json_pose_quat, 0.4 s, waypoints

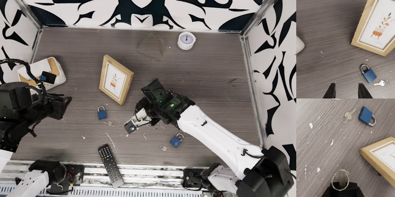R 245 -20 119, 14 49 -86, 70 57 44, 31. L 267 257 183, 63 -23 -74, -27 -96 7, 32. Camera 66 -47 777, 34 0 -94, 3 -100 1
{"right": {"position": [0.245, -0.020, 0.119], "rotation": [0.036, -0.382, -0.885, -0.263], "gripper": 0.031}, "left": {"position": [0.267, 0.257, 0.183], "rotation": [0.082, 0.927, -0.114, 0.349], "gripper": 0.032}}

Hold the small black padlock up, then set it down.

{"right": {"position": [0.225, -0.054, 0.062], "rotation": [0.074, -0.437, -0.895, -0.057], "gripper": 0.000}, "left": {"position": [0.255, 0.275, 0.168], "rotation": [0.036, 0.944, -0.129, 0.302]}}
